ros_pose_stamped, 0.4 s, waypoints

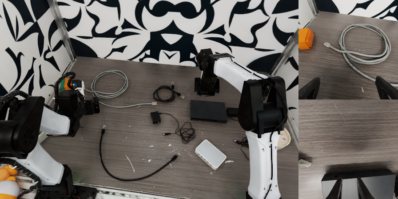R 485 -173 63, 27 -8 -96, -2 -100 8, 26. L 377 346 67, 88 7 -47, 12 -99 7, 91. Camera -130 4 723, 64 8 -77, 13 -99 0
right_pose: {position: {x: 0.4851, y: -0.1727, z: 0.0626}, orientation: {x: 0.990, y: -0.006, z: 0.137, w: 0.039}}
right_gripper: {position: 0.0260}
left_pose: {position: {x: 0.3772, y: 0.3457, z: 0.0672}, orientation: {x: -0.854, y: -0.069, z: -0.516, w: 0.002}}
left_gripper: {position: 0.0908}

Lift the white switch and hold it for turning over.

right_pose: {position: {x: 0.4362, y: -0.1828, z: 0.0730}, orientation: {x: 0.985, y: 0.054, z: 0.160, w: 0.016}}
right_gripper: {position: 0.0387}
left_pose: {position: {x: 0.3772, y: 0.3458, z: 0.0673}, orientation: {x: -0.854, y: -0.069, z: -0.516, w: 0.002}}
